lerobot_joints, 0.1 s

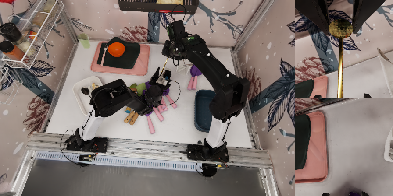R joints 30 110 107 -50 10 38, 453 -82 233, 60 14 -79, -12 -96 -26, 31. L joints -56 125 58 75 -47 23, 383 -53 168, 98 -16 8, -13 -94 -31, 40. Camera -131 -3 843, 45 2 -89, 7 -100 1
{"right_j1.pos": 30.1, "right_j2.pos": 109.5, "right_j3.pos": 107.2, "right_j4.pos": -49.9, "right_j5.pos": 10.1, "right_j6.pos": 38.1, "right_grip.pos": 35, "left_j1.pos": -56.3, "left_j2.pos": 124.8, "left_j3.pos": 57.7, "left_j4.pos": 74.5, "left_j5.pos": -46.8, "left_j6.pos": 23.0, "left_grip.pos": 46}

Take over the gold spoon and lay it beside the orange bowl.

{"right_j1.pos": 30.1, "right_j2.pos": 109.5, "right_j3.pos": 107.2, "right_j4.pos": -49.9, "right_j5.pos": 10.1, "right_j6.pos": 38.1, "right_grip.pos": 0, "left_j1.pos": -56.3, "left_j2.pos": 124.8, "left_j3.pos": 57.7, "left_j4.pos": 74.5, "left_j5.pos": -46.8, "left_j6.pos": 23.0, "left_grip.pos": 40}
